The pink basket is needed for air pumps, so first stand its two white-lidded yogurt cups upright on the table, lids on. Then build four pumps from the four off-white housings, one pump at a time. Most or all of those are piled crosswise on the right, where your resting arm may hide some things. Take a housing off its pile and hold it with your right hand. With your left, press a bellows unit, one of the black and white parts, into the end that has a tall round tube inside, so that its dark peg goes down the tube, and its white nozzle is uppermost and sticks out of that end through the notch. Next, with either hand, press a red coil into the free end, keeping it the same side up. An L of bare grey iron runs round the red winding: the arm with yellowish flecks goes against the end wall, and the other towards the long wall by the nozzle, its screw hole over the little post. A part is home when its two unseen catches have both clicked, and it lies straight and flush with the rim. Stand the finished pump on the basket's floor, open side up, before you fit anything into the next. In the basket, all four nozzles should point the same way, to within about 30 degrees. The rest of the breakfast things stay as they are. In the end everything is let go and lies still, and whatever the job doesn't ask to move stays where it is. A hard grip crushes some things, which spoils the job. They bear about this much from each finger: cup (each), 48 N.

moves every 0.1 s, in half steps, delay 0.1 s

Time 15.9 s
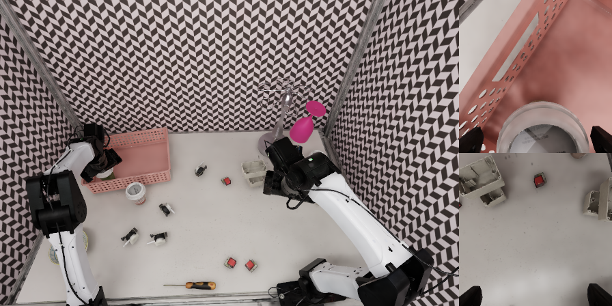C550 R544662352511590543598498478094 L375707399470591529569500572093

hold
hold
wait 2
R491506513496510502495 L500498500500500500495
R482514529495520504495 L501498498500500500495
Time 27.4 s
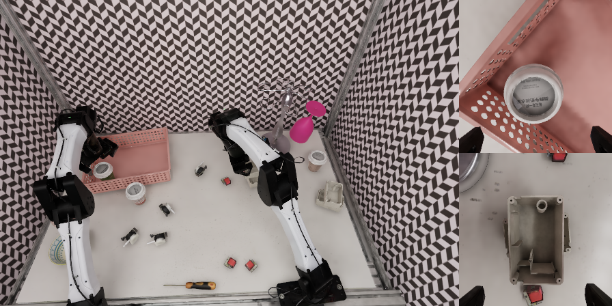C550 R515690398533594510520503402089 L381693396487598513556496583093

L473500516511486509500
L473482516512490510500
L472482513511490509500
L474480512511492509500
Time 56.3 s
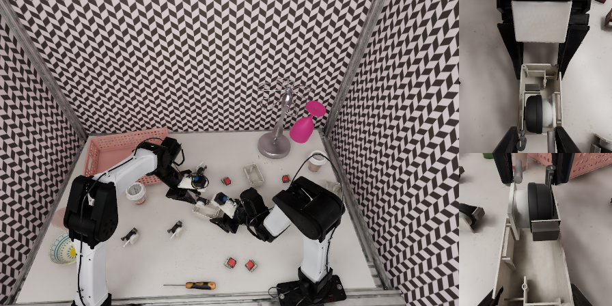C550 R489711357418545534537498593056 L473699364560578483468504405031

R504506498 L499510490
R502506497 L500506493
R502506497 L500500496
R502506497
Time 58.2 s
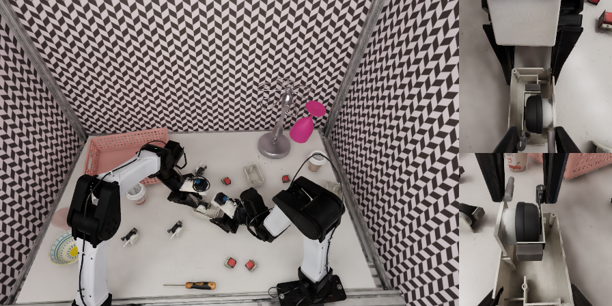C550 R489711357418545534537498593056 L475702362560577479465501406031

R501506498 L496534502
R501506498 L496532502
R503506499 L497528505
R503506499 L497526508
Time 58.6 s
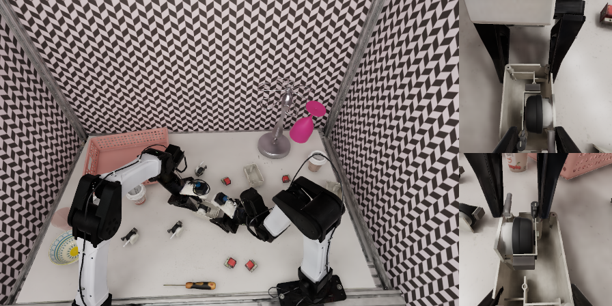C550 R489711357418545534537498593056 L474706361559577478465500406031

R501506498 L496524509
R502506497 L499520509
R501506498 L499514509
R501506498 L500510507
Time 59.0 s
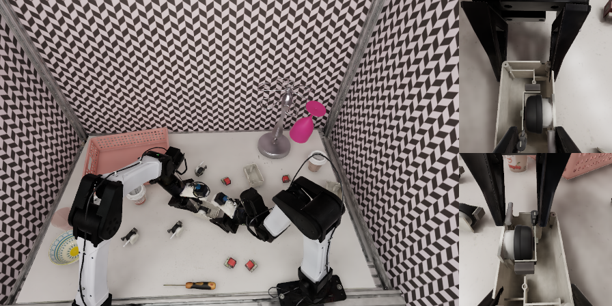C550 R489711357418545534537498593056 L474708361559577478465500406031

R503506499 L498508506
R503504499 L498508506
R501504498 L498508506
R501506498 L498506506
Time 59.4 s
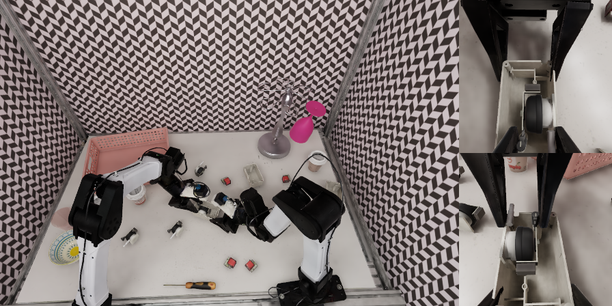C550 R489711357418545534537498593056 L474709361560577479465501406031

R501504498 L498506506
R501504498 L498506503
R501506498 L498506503
R503504499 L496506502
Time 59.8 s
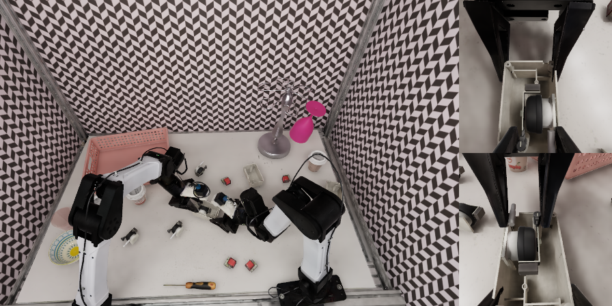C550 R489711357418545534537498593056 L474709361560577479465501406031

R503506499 L496506502
R501504498 L497506501
R501504498 L498504499
R501504498
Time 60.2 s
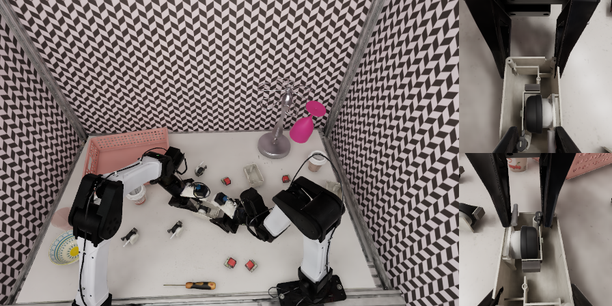C550 R489711357418545534537498593056 L474709362559578480466502406031

R501504498
R503504499 L499500497497500501514
R501504498 L499500497497502501510
R501504498 L499500497497502501509
R503506502 L497500493
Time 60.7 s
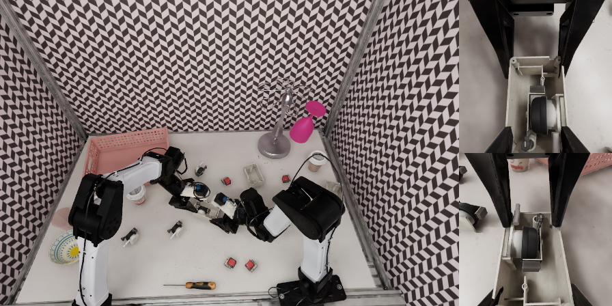C550 R489711357417545533536498593056 L474709363559578481466503406041

R503504502 L497498493
R503504502 L497498493
R503504502 L493482496
R503504502 L488466497
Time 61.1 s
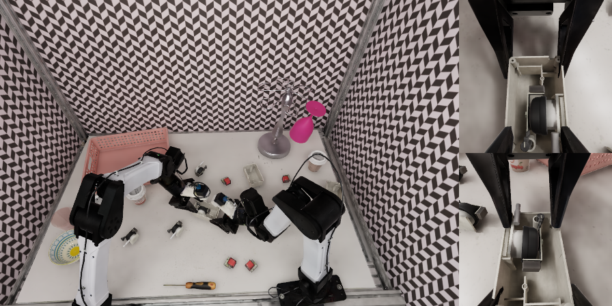C550 R489711356417545533536498593056 L474710362559578480465502406041

R503504502 L484444499495492504500
R505504503 L481426504491486506500
R505504503 L486422507480458516500
R504504505 L494416513469434525500
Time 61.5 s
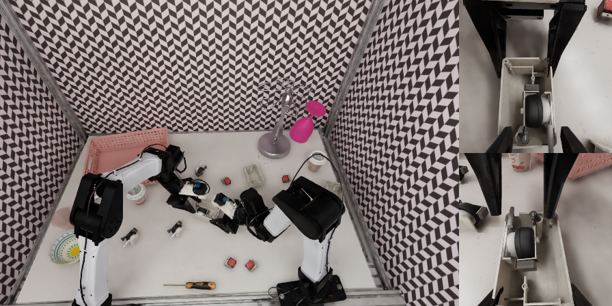C550 R489711356417545533536499593056 L472706361556579476467494406041

R504504505 L500420507458414532500
R504504505 L506416509455402537500
R504504505 L510420507456394538500
R505504503 L512426503456390538500
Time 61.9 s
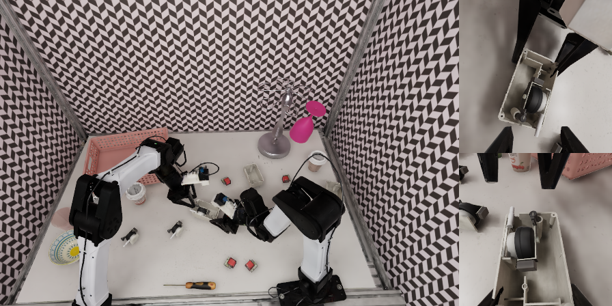C550 R489711356417545533536499593056 L471700361550583477506470405041

R505504503 L509436504459386538460
R504504505 L509446508462382537460
R504504505 L509452513466380538483
R504504505 L510456514470378535500
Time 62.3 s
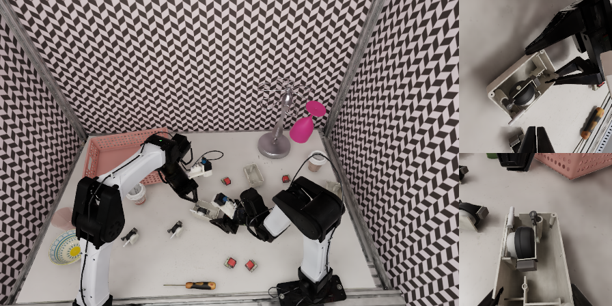C550 R489711356417545533536499593056 L472696359541588478558456432000

R505504503 L511456516474378533500
R504504505 L509460515477376533500
R505504503 L511462516479374532500
R504504505 L510466518482372531500
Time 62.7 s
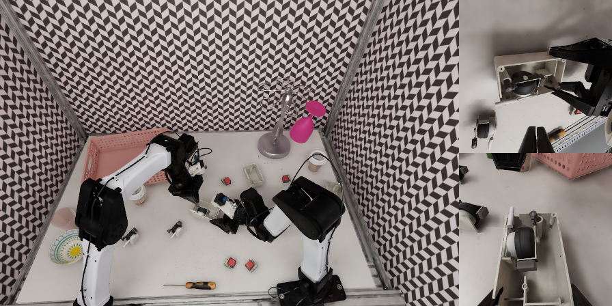C550 R489711356417545533536499593056 L473695357533593481592464482000

R504504505 L511476519485372531500
R505504503 L510488518488370530500
R505504503 L510502521490370530500
R504504505 L510512521493368529500
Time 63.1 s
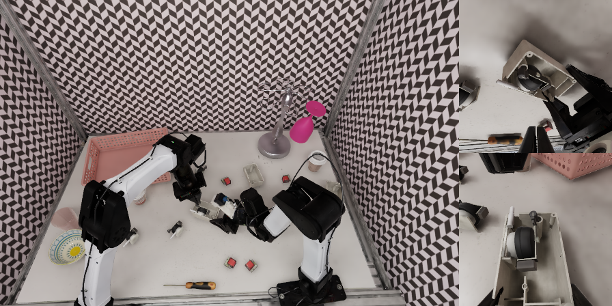C550 R489711356417545533536499593056 L475695356524596485590484540000

R504504505 L511522524496376524500
R505504503 L509530523498382522500
R504504505 L506530523502408516500
R504504505 L508528524507430512500
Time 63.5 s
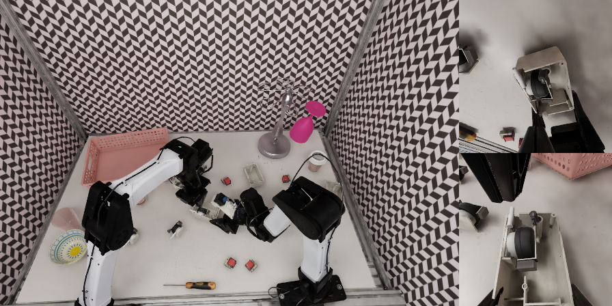C550 R489711356417545533536499593056 L477698355517598489562498579000

R504504505 L506526523508456505500
R504504505 L508524524511472502500
R505504503 L506514523512484500500
R504504505 L508506522513490499500
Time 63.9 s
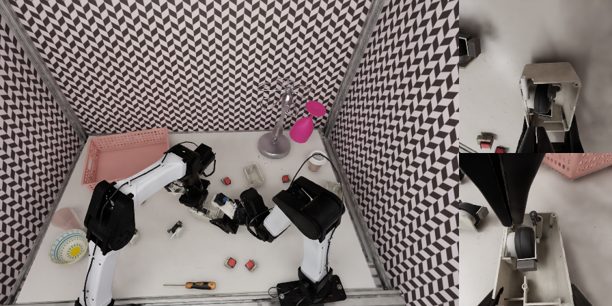C550 R489711356417545533536499593056 L477703356513599491539503592000

R504504505 L509498520513492499500
R504504505 L507496519511494498500
R504504505 L508494517511494498500
R504504505 L506494516510494499500
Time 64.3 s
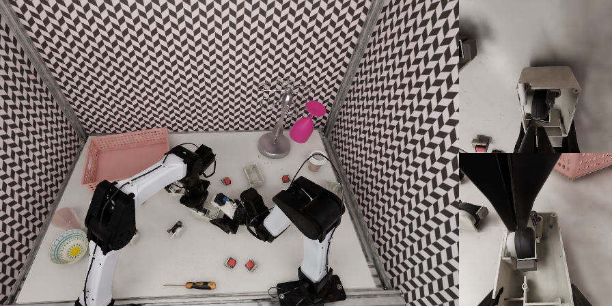C550 R489711356417545533536499593056 L477704357513599492537502593000

R505504503 L506494513508496498500
R505504503 L505492510506498499500
R504504505 L503492507
R505504503 L501492503
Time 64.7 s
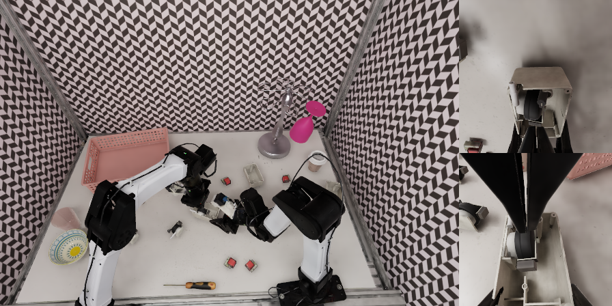C550 R489711356417545533536499593056 L478704358513599495536500593000

R504504505 L501492503
R504504505 L502492501
R504504505 L502492501
R504504505 L502492501
R505504503 L502494501
R504504505 L502494501
R504504505 L502494501
R505504503 L502494501
R504504505 L502494501
R504504505 L502494501
R504504505 L500496500
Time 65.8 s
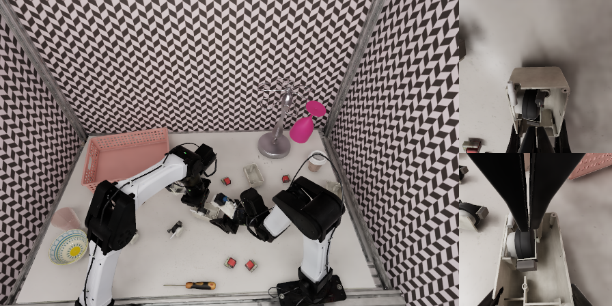C550 R489711356417545533536499593056 L478704359514599496535499594000

R504504505
R504504505
R504504505
R504504505
R504504505 L496508495
R504504505 L491518492498498499500
R505504503 L490526493
R504504505 L492532497
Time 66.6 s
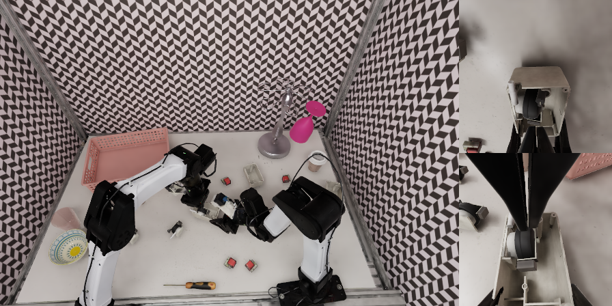C550 R489711356417545533536499593056 L478704358514599496535499594000

R504504505 L499538502
R505504503 L499544502498498499500
R505504503 L492580483487500506500
R504504505 L486614470477502514500
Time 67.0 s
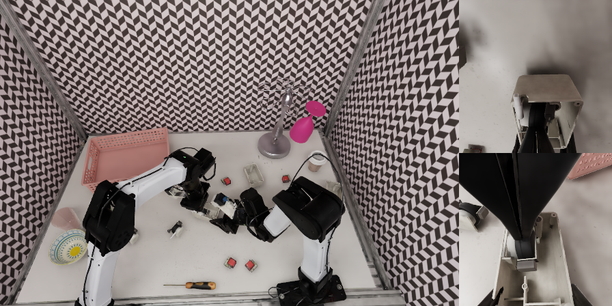C550 R489711356417545533536499593056 L477708357514599496535499594000

R504504505 L474656448467502522500
R504504505 L459698426456502531500
R504504505 L459694426456502531500
R504504505 L462676423458502528500
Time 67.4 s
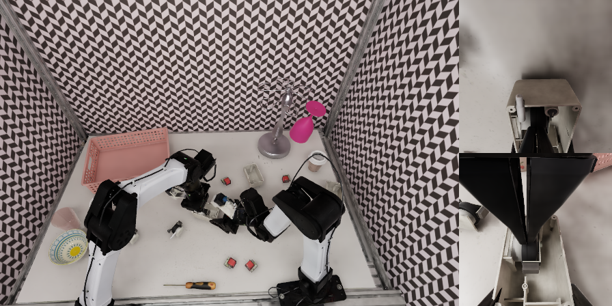C550 R489711356417545533536498593056 L477710358513599497535499594000

R505504503 L500500500500500500500
R504504505 L500500500
R504504505 L501504498
R504504505 L499508497
R504504505 L486498503499500502500
R505504503 L470488509
R505504503 L449454517500524496500
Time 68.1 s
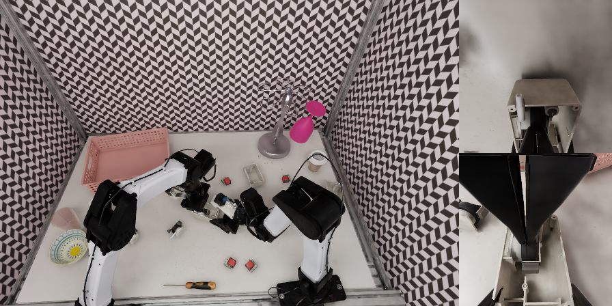C550 R489711356417545533536498593056 L477710358513599496535499594000

R505504503 L433422526504550491500
R505504503498504499529 L431398529508582484500
R504504505498504499529 L440390519511606479500
R502502504498504499525 L451406502511622479500
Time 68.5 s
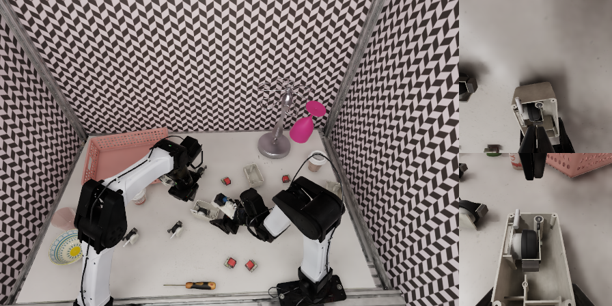C550 R490714355418548532536499593070 L468698364517599498554492584000

R485470519508502510500 L457424493512630477500
R495456516508502510500 L455448492515632476540
R505444510508502510500 L454468497516632475540
R513410509502506511500 L457494501520632473540
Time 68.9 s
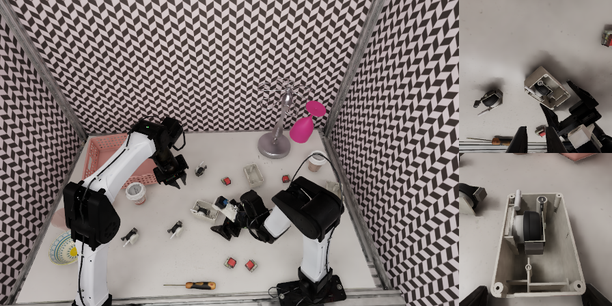C550 R491715355420552531537500593083 L460683366526597496590478538027

R516378505500506514500 L462510507524632470540
R463366531478522512500 L465526511525632469540
R417382551452536505500 L466530516529630466522
R387406572429554495500 L468530520537630462506
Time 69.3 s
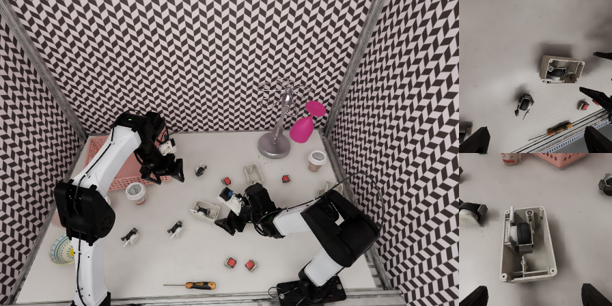C550 R495705355423554534543505590083 L452680367532594491593467485082

R387426568418566490500 L468528517543628459500
R420460561413580484469 L468536513546626458500
R443478556415588481469 L470546514546624458500
R470486554422594481483 L470570514544622457500
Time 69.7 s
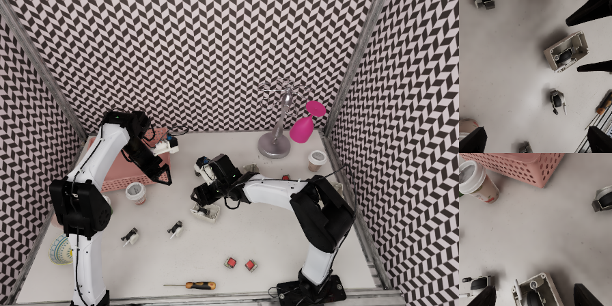C550 R476692368436570531566531568069 L445681372540591490561465429088

R481484555429598481500 L470588517544622457500
R503482554439604480500 L470596514543616456500
R516480556448606478500 L472594513542610453500
R545490555456610476500 L481576507534588458500
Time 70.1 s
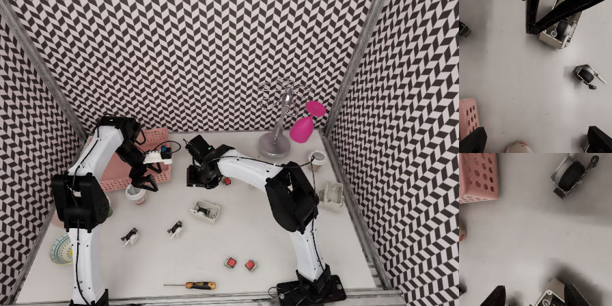C550 R471693379465591523594534509053 L438690376548586484500482402088

R566498557462612473500 L491560503527568465500
R599516561471616472500 L500534500517542473500
R614528564478618467500 L507520497509524479500
R613532557487608468500 L507518497498510484500
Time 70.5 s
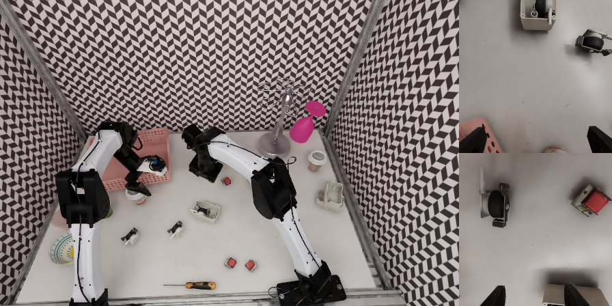C550 R478695387489598515590516460053 L436697377551583480468497405088

R600530555498598470500 L507520497494504487500
R568522542506572480500 L505520496491500487500
R539512535510550488500 L505520496490498489500
R510508528514528497500 L502518497491498492500
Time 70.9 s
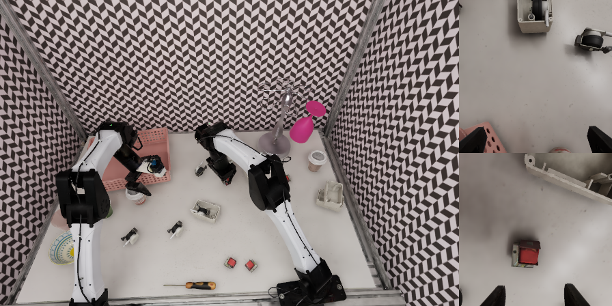C550 R497704393516599504558493419053 L436697378553582480463501407088

R492506528515516503500 L503514495492498495500
R484502528515508507500 L503506495495500497500
R483502527515504507500 L502500494
R483500527513502509500 L502498494
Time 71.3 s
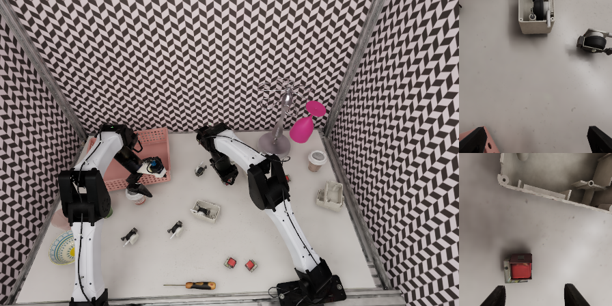C550 R499705393520598503551492414053 L437700378556580478463500407088

R483498527513502509500 L500498493
R482494529515502510500 L499498494
R482494529515502510500 L499498494
R484492525513500509500 L499498494
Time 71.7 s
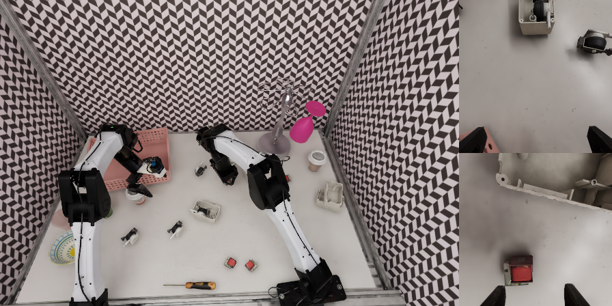C550 R499706393520598503550492414053 L437699378556580478463501407088

R487488520510500507500 L499498494
R491488513507500504500 L499498494
R495488508 L499498494
R496488507 L499498494
